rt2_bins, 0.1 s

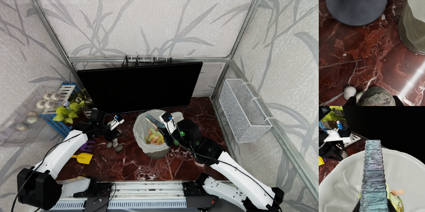R 211 -78 337, 63 67 -39, 73 -69 0, 23. L 280 186 171, 36 -42 -83, -75 -67 1, 40. Camera -122 -65 894, 65 -1 -76, -1 -100 0

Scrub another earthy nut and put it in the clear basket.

0 128 128 128 128 128 128 255 128 123 149 122 122 128 255
